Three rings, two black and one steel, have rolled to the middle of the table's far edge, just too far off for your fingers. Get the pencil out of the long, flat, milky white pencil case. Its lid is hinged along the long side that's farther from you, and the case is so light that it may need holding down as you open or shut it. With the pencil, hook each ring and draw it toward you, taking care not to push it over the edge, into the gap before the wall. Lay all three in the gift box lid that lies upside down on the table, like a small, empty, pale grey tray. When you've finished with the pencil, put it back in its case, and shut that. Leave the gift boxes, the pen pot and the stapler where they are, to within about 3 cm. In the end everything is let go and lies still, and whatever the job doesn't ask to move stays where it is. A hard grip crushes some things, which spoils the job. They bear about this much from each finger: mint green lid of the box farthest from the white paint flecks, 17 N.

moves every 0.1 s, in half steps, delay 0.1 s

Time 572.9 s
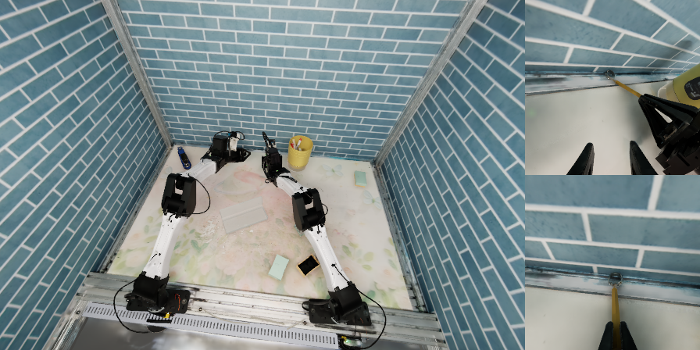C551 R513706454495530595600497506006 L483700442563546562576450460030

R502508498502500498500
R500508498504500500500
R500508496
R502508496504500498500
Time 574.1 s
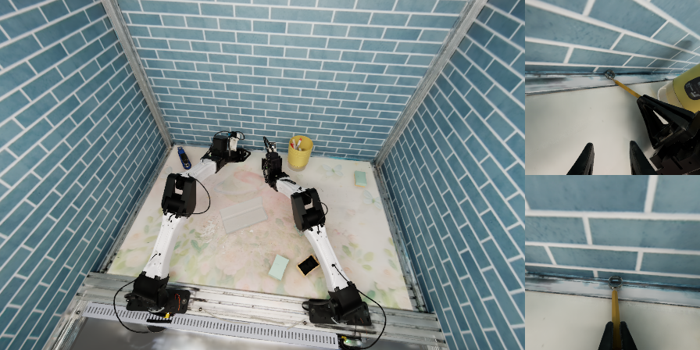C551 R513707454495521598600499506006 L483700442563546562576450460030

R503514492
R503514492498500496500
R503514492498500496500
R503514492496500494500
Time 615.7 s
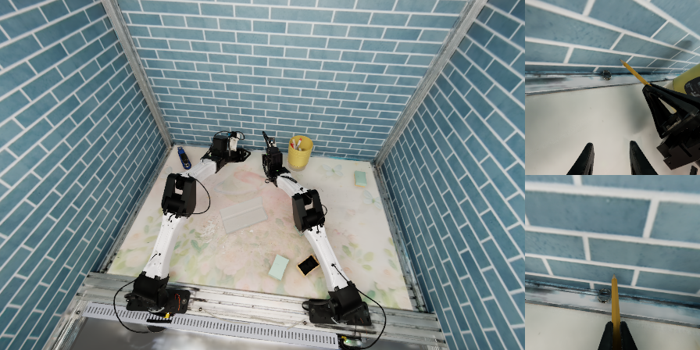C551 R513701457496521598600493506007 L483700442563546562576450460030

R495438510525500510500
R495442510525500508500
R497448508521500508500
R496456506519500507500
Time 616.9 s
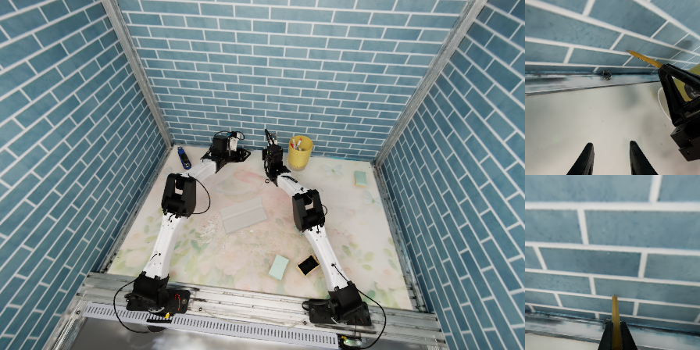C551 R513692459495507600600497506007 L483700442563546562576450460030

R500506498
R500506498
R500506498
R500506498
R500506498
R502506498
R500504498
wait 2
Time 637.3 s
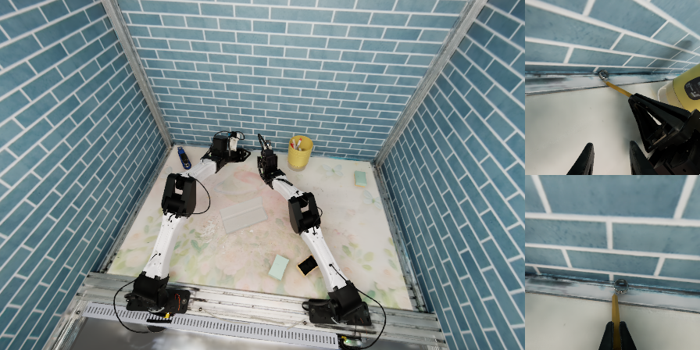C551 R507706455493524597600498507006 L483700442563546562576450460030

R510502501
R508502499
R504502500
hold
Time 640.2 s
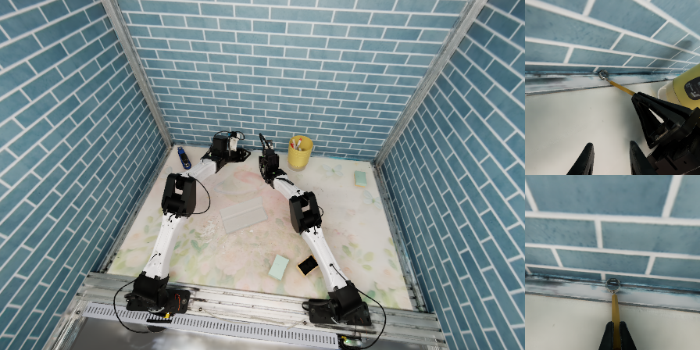C551 R509706456496525597600497505006 L483700442563546562576450460030

R488498499
R486498497
R484498497
R486498499
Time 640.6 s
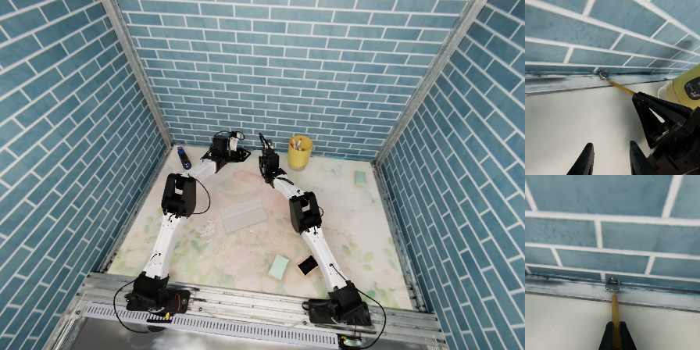C551 R509706456496526597600497505006 L483700442563546562576450460030

R488498499
R486498499
R486500499
R486500499
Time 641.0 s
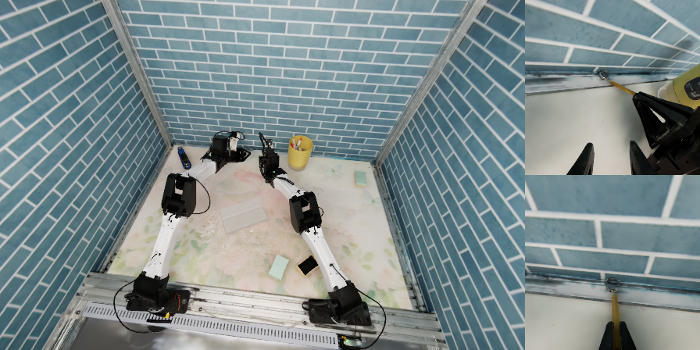C551 R509706455496526596600496505006 L483700442563546562576450460030

R486500499
R488500501506500502496
R490502501506500502496
R494502502
R496502502
R498502502
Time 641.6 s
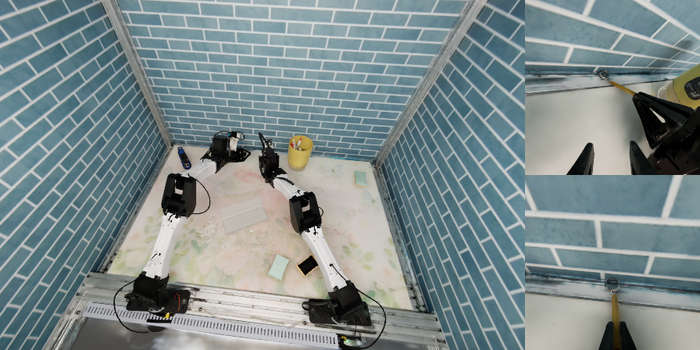C551 R509706455496526596600496505006 L483700442563546562576450460030

R498502502
R500502504
R500502504
R500502504
R500502504
R500502504
R500502504
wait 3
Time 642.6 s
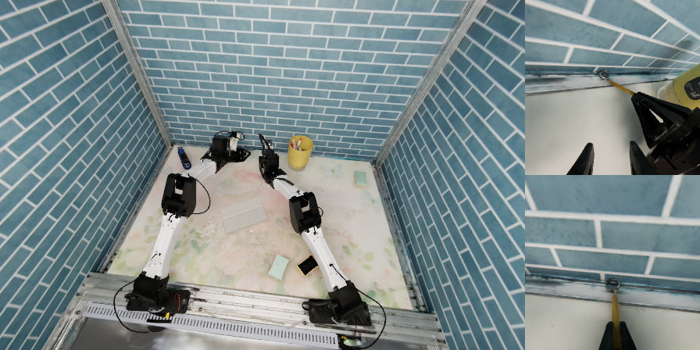C551 R509707456496525597600496505006 L483700442563546562576450460030

hold
hold
hold
R498492498
R496486498
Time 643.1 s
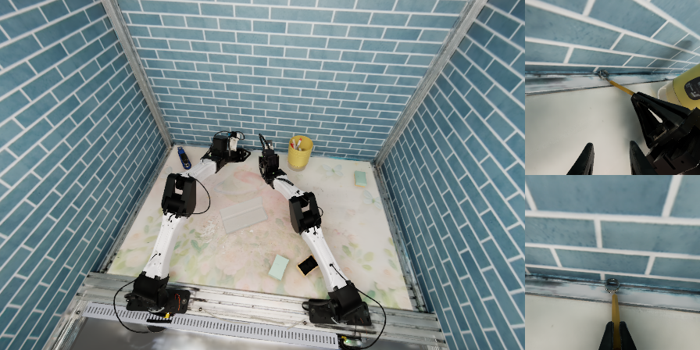C551 R509707456496524597600497505006 L483700442563546562576450460030

R492480497
R492472495
R489468493
R485462491
R481462489
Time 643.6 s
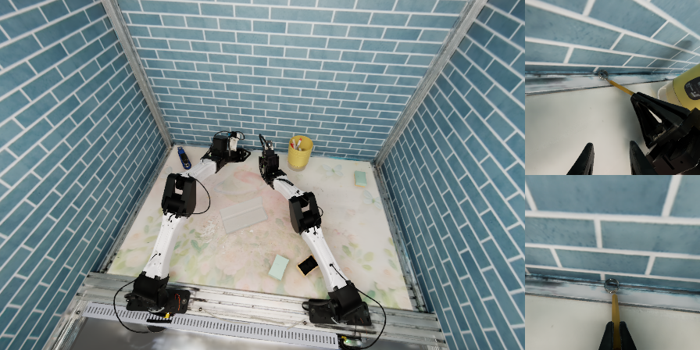C551 R509707456496523597600497505006 L483700442563546562576450460030

R477460488
R477460490
R477460490
R481460489
R483462491
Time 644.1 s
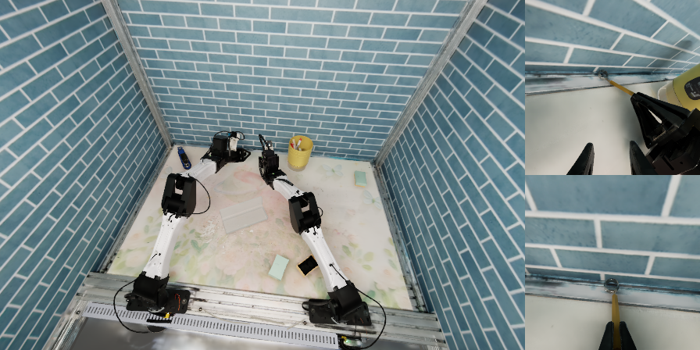C551 R509707456497523597600497504006 L483700442563546562576450460030

R487462491
R489464493
R491466493
R496466494
R496468494
R498470494
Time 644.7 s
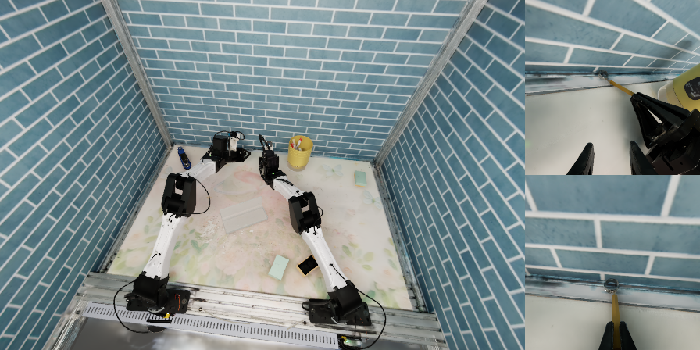C551 R509707456497523597600497504006 L483700442563546562576450460030

R500474494
R500474496
R502476496
R502480496
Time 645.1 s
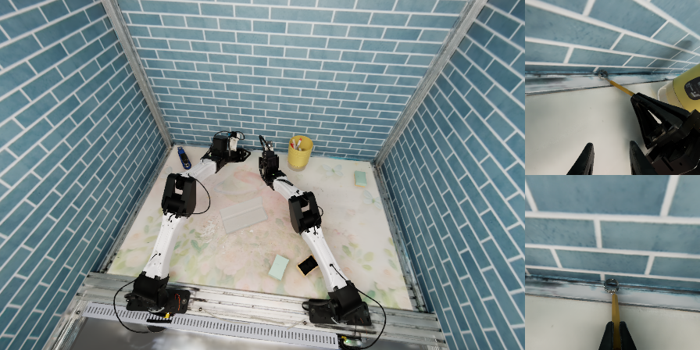C551 R509707455496522597600497504006 L483700442563546562576450460030

R502482496
R502484496
R502486496
R500488496
R500488496494498498496
R500488496494498498496
R500488496494498498496
R498488496494498498496
R498488496494498498496
R498488496494498498496
R500488496
R500490496
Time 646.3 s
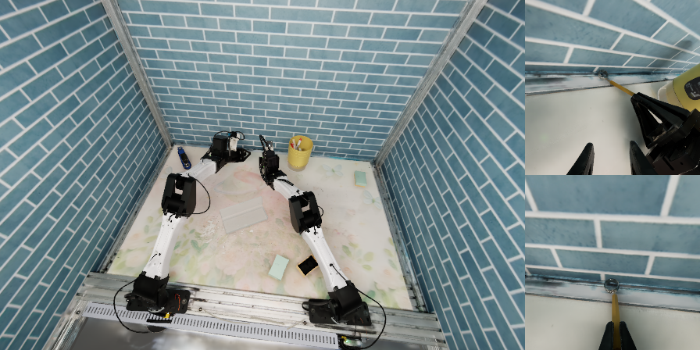C551 R509707455496523597600497505006 L483700442563546562576450460030

R500492498
R500494498
R498494500
R498496500
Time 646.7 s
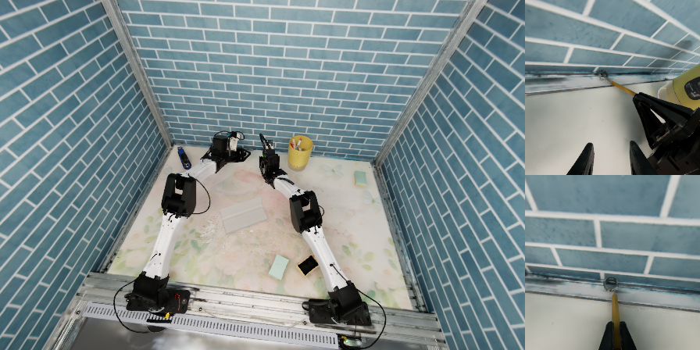C551 R510706455495525597600497506006 L483700442563546562576450460030

R498496500
R498496500
R498496500
R498496500
R498496500
R498496500
R498496500
R498496500
R498492498
R498488496
R494482496504498502496
R492476497506494502496
R488472499508490501496
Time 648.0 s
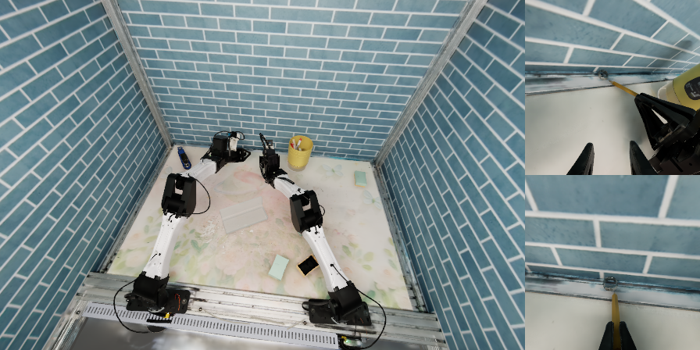C551 R510706455496526597600496506006 L483700442563546562576450460030

R482468501510486501496
R480468504512484503496
R480468506514482505496
R479472508514482505496
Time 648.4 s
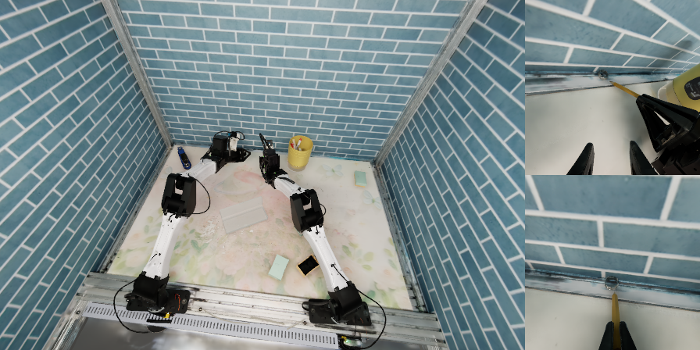C551 R509705454494525597600495508006 L483700442563546562576450460030

R479474510514482505496
R483478511514486505496
R487484515513488507496
R491490517513492507496
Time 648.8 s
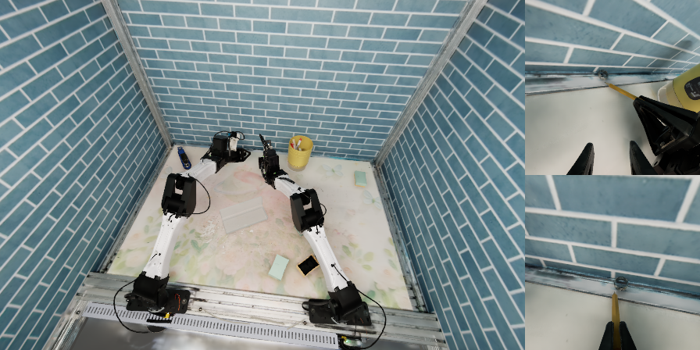C551 R507705454488525596599495514006 L483700442563546562576450460030

R495496518513494507496
R499504518512496505496
R503516518510498503496
R505518516510498503496
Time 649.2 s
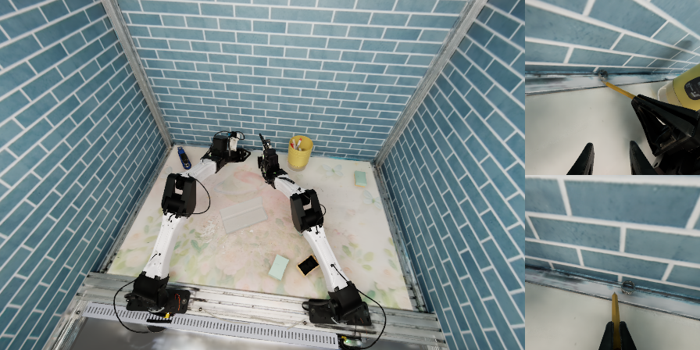C551 R505705454484524596598496517006 L483700442563546562576450460030

R505512516512500503496
R507514513510500503496
R507518515510500503496
R507516513510500503496
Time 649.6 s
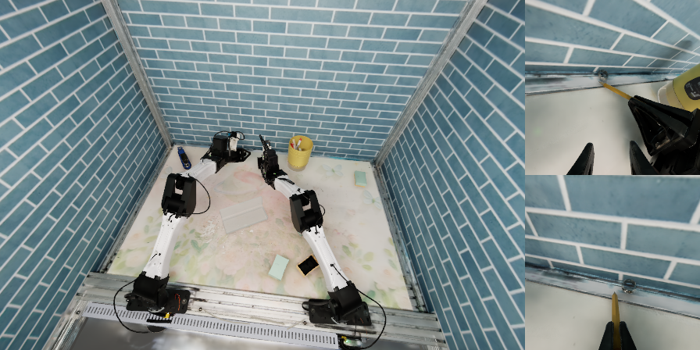C551 R505706454484523596598496517006 L483700442563546562576450460030

R507516513510500503496
R509514511508500503496
R509514511508500503496
R509514511508500503496
R509514511508500503496
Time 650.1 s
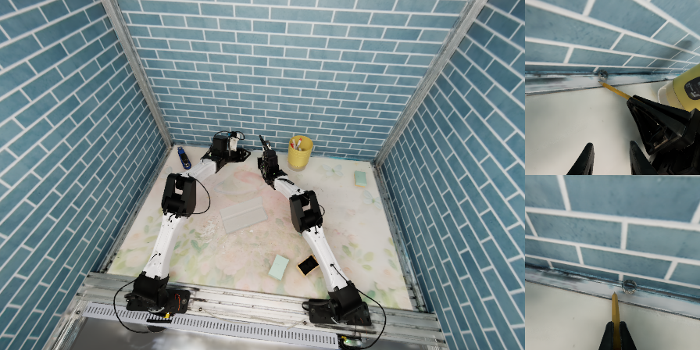C551 R505706455484522596598496517006 L483700442563546562576450460030

R505512510508498503496
R502508506
R502504502
hold
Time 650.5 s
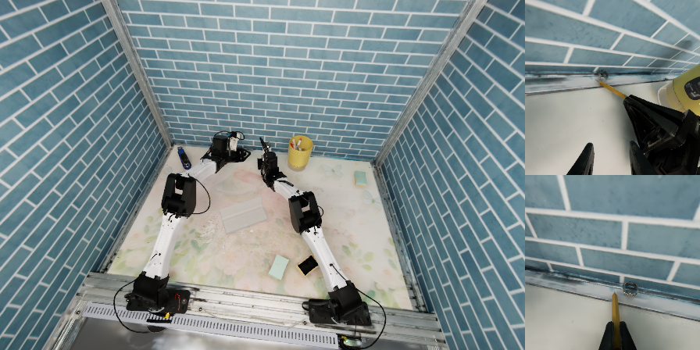C551 R505707456484518597598497517006 L483700442563546562576450460030

hold
hold
hold
hold
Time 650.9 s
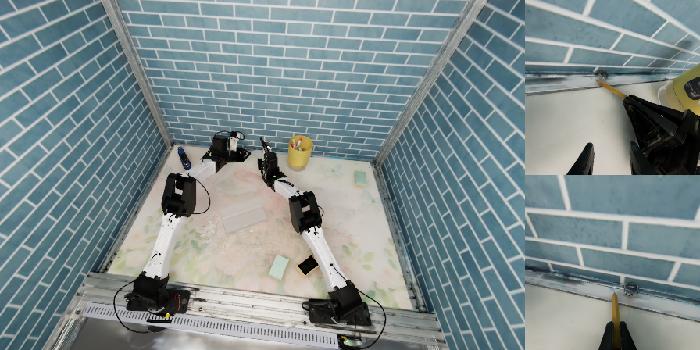C551 R505707456483518597598497518006 L483700442563546562576450460030

R504504502
R506504502498504500496
R508504501
R512506503
R512506503498504500496
R516506503498506500496
R516508503498506500496
R516508503498506500496
R518506503500508500496
R518506501500508500496
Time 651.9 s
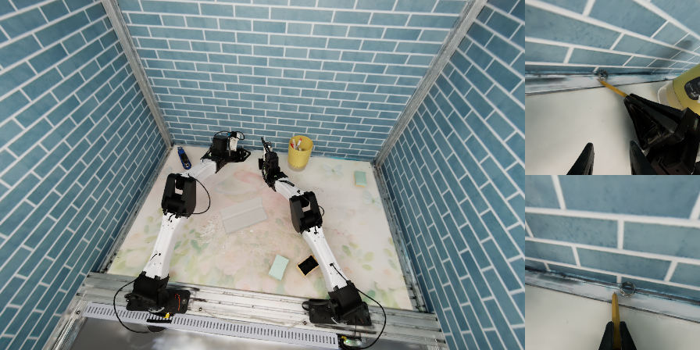C551 R506708456483518597598497518006 L483700442563546562576450460030

R518506501500508500496
R520506500498508500496
R522504500496510498496
R524504500496510498496
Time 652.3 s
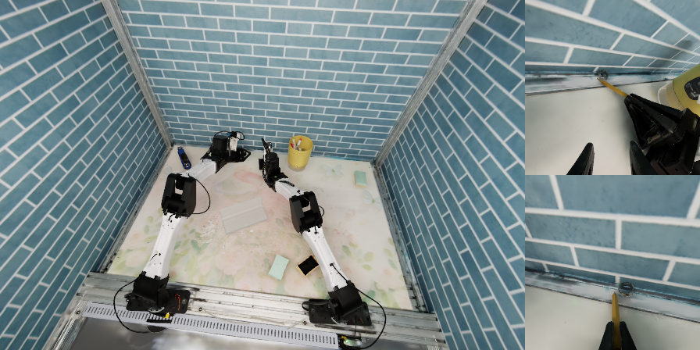C551 R506708456484517597598497517006 L483700442563546562576450460030

R526504498496510498496
R528504498496512498496
R528504498494512498496
R530502498492512497496
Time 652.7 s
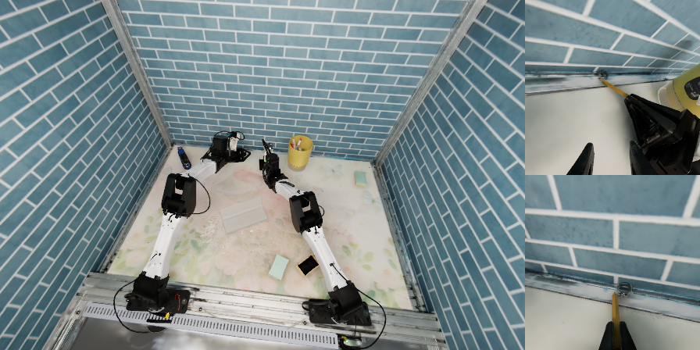C551 R507708456484515598599498517006 L483700442563546562576450460030

R532502497492512497496
R534502497492514497496
R536502497490514497496
R536502497490514497496
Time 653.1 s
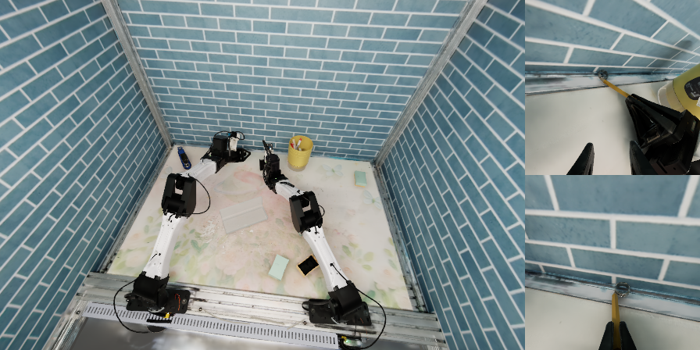C551 R508708456485514598599498515006 L483700442563546562576450460030

R534502497490514497496
R532502497490512497496
R528500498488512497496
R528500498488512497496
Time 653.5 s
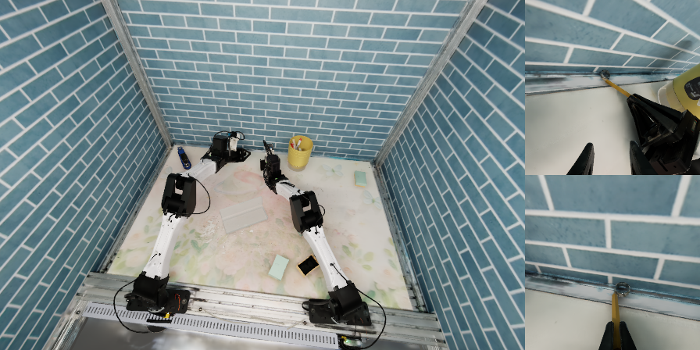C551 R509708456486513598599497514006 L483700442563546562576450460030

R526500498488510497496
R526500498488510497496
R524502498490510499496
R516502497492506499496
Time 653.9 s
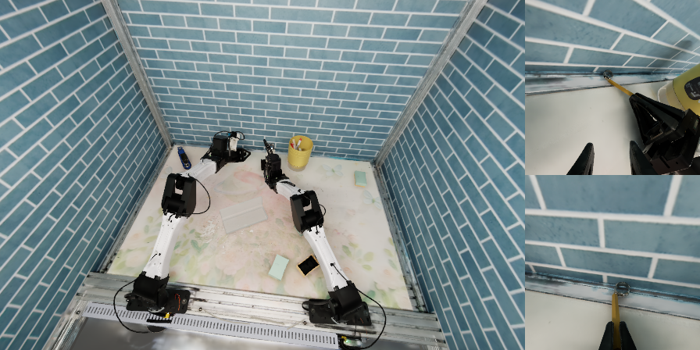C551 R511708456489516598599497512006 L483700442563546562576450460030

R506502498
hold
R496504498
R496502498
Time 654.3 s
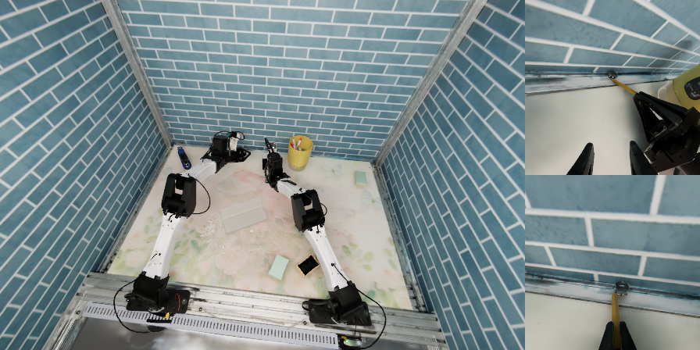C551 R513708456492518598600497509006 L483700442563546562576450460030

R496504498
R496504498
R496504498
R496504498
R496502498
R496502498
R494494498
R494486498
R494478498
R492470499
R492464501
